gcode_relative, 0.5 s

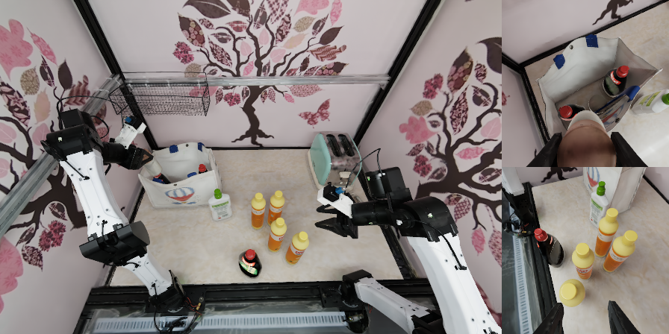R 149 -158 323, 25 72 -65, 94 -34 -1, 44. L 363 391 368, 61 -29 -74, -47 -88 -4, 44. Camera -107 49 856, 64 -2 -76, -3 -100 0

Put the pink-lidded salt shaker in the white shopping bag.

T1 G91 G1 X0.0 Y0.0 Z0.0 A0.0 B0.0 C0.0 S44.8
T2 G91 G1 X15.3 Y-7.7 Z-9.1 A-0.1 B0.8 C-2.0 S0.0
